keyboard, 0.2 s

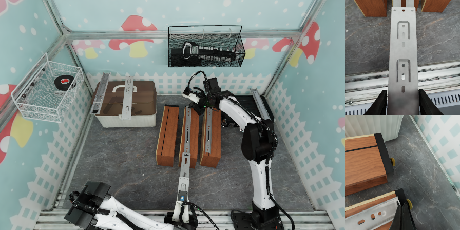R 109 737 659, -54 73 42, 44 -18 88, 0. L 36 736 127, 10 81 58, 99 -2 -13, 41. Camera 873, 1 78 63, 100 -1 0

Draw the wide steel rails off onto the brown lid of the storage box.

L> x41
